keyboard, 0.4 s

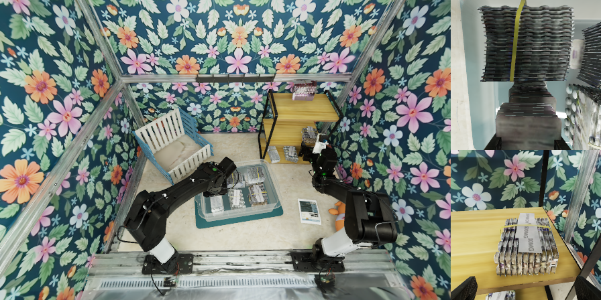R 425 681 591, 15 16 98, 99 0 -15, 90. L -50 773 388, -5 96 26, 99 1 17, 40. Camera 885, 0 77 63, 100 0 0

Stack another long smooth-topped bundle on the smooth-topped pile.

R> d4 f1 w28 x8 L> f5 x11
